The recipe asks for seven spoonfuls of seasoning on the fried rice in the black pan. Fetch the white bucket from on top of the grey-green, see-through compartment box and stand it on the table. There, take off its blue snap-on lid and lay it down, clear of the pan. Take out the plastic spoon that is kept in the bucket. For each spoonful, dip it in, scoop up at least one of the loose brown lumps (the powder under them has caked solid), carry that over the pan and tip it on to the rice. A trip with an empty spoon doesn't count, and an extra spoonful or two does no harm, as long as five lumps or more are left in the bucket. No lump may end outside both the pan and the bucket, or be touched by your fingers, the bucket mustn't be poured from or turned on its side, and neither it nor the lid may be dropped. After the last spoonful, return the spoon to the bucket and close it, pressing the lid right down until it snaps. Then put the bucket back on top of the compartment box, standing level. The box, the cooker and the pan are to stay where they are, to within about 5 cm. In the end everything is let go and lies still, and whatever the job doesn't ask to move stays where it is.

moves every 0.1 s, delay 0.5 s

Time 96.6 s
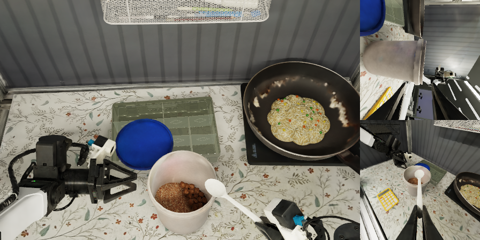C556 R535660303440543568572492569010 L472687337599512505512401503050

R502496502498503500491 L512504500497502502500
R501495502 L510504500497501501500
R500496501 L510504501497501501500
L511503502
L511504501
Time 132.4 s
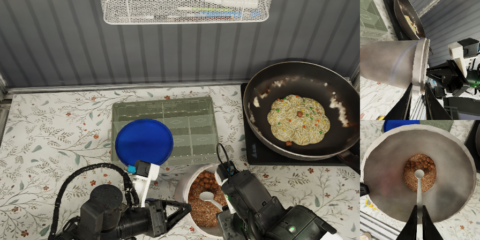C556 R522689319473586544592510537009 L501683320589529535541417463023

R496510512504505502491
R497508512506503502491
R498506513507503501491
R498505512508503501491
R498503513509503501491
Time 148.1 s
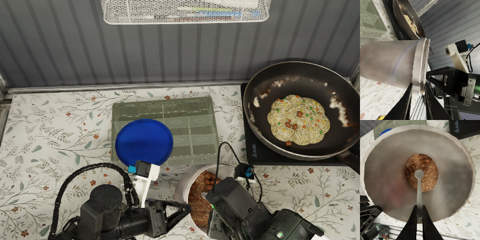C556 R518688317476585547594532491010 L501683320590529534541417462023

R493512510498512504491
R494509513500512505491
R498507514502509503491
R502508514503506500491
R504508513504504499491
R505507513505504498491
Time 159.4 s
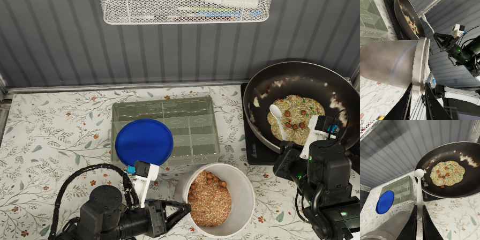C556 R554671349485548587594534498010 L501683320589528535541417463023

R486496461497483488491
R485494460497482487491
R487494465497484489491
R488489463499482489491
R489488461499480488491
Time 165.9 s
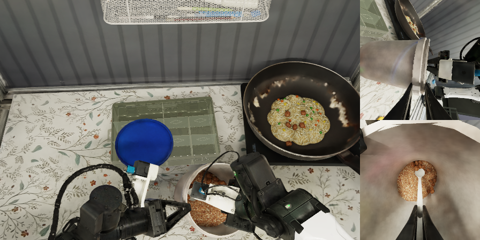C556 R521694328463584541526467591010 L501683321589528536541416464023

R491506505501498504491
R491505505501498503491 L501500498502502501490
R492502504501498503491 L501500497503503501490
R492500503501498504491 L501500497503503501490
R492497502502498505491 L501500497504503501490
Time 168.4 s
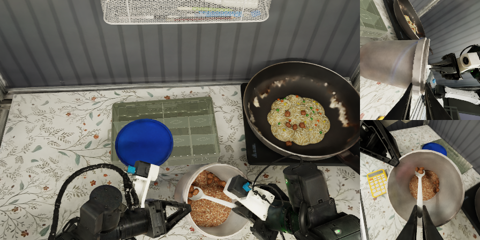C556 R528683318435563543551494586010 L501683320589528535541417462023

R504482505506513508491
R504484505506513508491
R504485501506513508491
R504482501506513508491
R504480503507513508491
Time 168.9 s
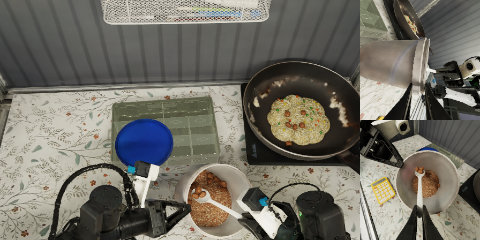C556 R529681314437556553563498578010 L501683320589528535541417462023

R503482506506510507491
R503485508505508505491
R502486509505506504491
R500486508505504504491
R500485508506503504491
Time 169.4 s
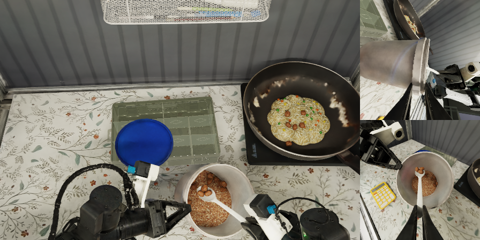C556 R530680311440552560571500570010 L501683320589528535541417462023

R499485507506503504491
R499487506505502503491
R499490504504502502491
R500493502502501502491
R500495501
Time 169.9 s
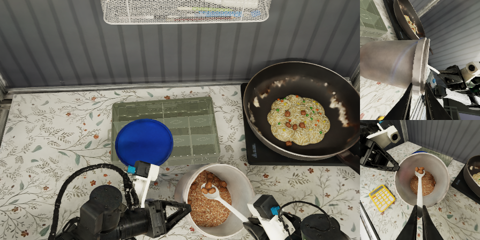C556 R531679312442551563574501567010 L501683320589528535541417462023

R500498500
hold
hold
hold
R502497495501502501491
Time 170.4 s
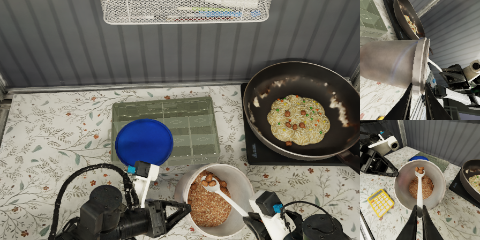C556 R531677313442547566575501566010 L501683320589528535541417462023

R503494490502503501491
R506491483504506503491
R508493478503509503491
R514498481501513502491
R519500488500516502491
R525507508499518500491
R527513524497517498491
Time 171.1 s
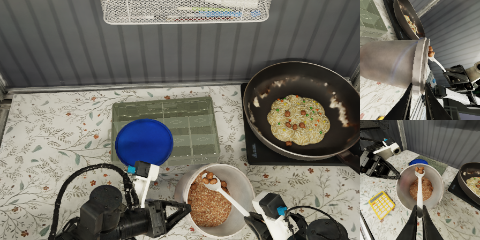C556 R531671310441539570576500565010 L501683320589528535541417462023

R526516534497515497491
R521512537498512498491
R515509536500508499491
R512507536502506500491
R513508538502506499491
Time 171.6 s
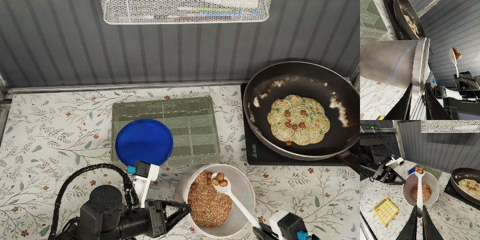C556 R536667307448533579584501554010 L501683320589528535541417462023

R513509538503506499491
R508505528503503499491
R509505528503503499491
R511504531504504499491
R509505527503503499491
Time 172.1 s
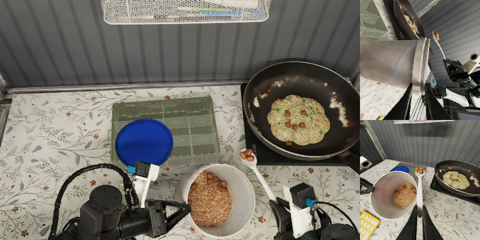C556 R546673324467537587594502535010 L501683320590528535541417462023

R510506529503504499491
R512503532504505499491
R510502528503504498491
R512502531503505498491
R513497535505506499491
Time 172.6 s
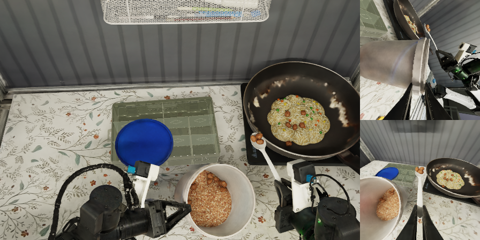C556 R551679335474539588596502527010 L501683320590528535541417462023

R512493532505505499491
R514494535503507498491
R516493538501508498491
R519496544497509497491
R520500543492510497491
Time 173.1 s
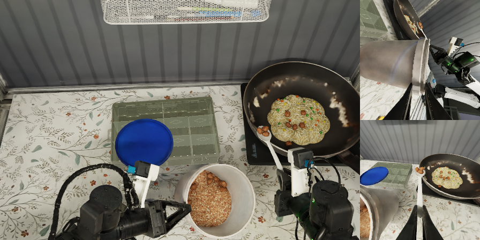C556 R555685345480541589598502521010 L501683320590528535541417462023

R520504540488510498491
R519510537484510498491
R515513522485519519491
R510516507487528539491
R506515496490536555491
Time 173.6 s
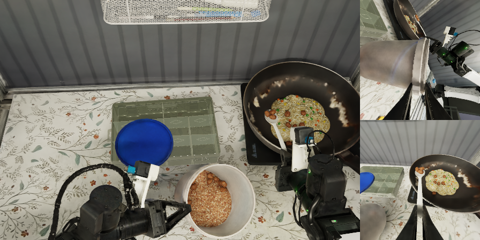C556 R560685362490544589599501511010 L501683320590528535541417462023

R505511496493540563491
R505507498495543566491
R504506499495544568491
R504506499495545570491
R504506499496545570491
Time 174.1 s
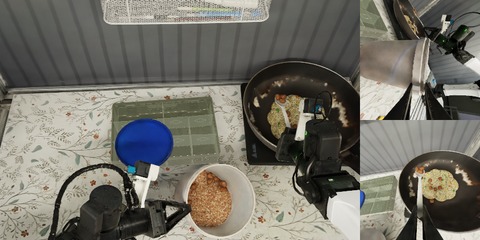C556 R563686370495553585592535483009 L501683320590528535541417462023

R504505500496533550491
R504505500496521530491
R504505500497499495491
R504505500498482467491
R504505500498469446491
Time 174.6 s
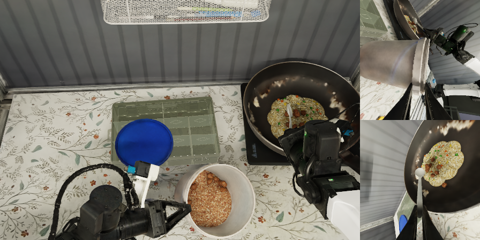C556 R563686369496553584520583448010 L501683320590528535541417462023

R504505500498462435491
R500501494499467446491
R496498487499474460491
R490492477499478469491
R485486468499479473491
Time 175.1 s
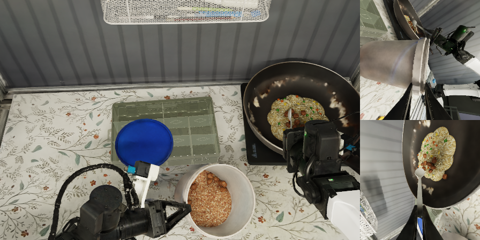C556 R563687369496554584534580451009 L501683320590528535541417462023

R480484463499478475491
R478486462498478475491
R481491461496479475491
R481494461495479475491
R483495459495479476491
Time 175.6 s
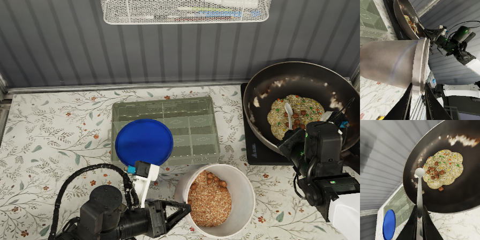C556 R562683365494553585575559468010 L501683320590528535541417462023

R484494457496479477491
R489498467496484482491
R490498465497484484491
R489500462496483484491
R489500464497484486491
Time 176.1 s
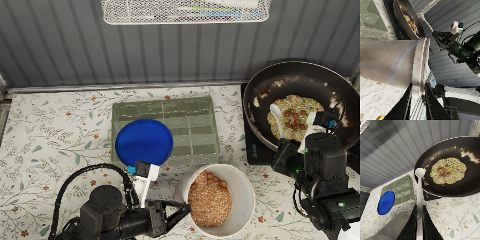C556 R553672351485552584593536494010 L501683320590528535541417462023

R488497461497482486491
R487498459497481485491
R488500463496483486491
R487496460497484487491
R487493459497485488491
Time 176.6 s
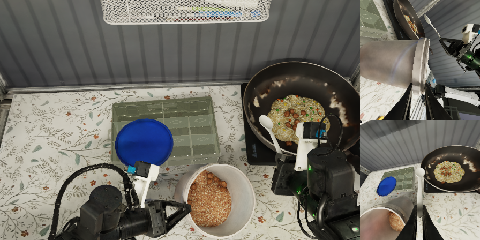C556 R549666339478553582597521512010 L501683320590528535541417462023

R488491461497487490491
R490492459496494494491
R492498457493501497491
R492503454491506500491
R494506456489514504491
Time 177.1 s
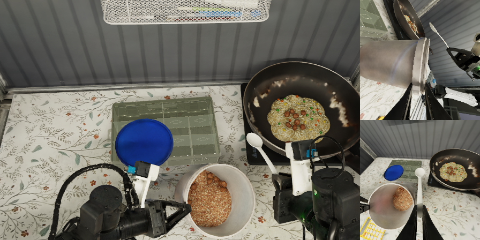C556 R544664327470556577595511530010 L501683320590528535541417462023

R497508458487521507491
R505507474489521505491
R506512489488523505491
R502516500486525505491
R491522507482522506491
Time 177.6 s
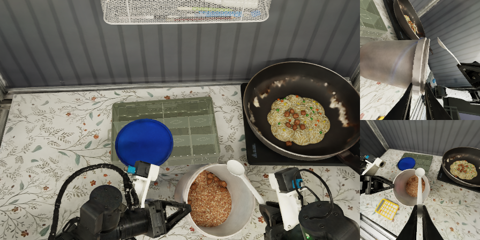C556 R534661309463559571592512538010 L501683320590528535541417462023

R484525512480520506491
R483527517479519507491
R482526518479517509491
R480523519480516511491
R478522519481514511491
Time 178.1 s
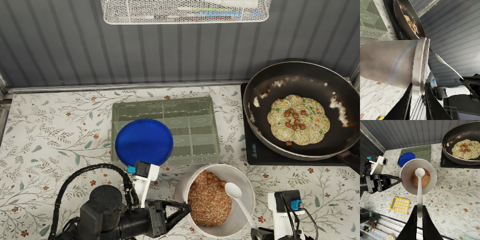C556 R528666303472569567595528512010 L501683320590528535541417462023

R482516513485510508491
R486514510489506506491
R490513507492504505491
R492514508494503503491
R493514507494503501491
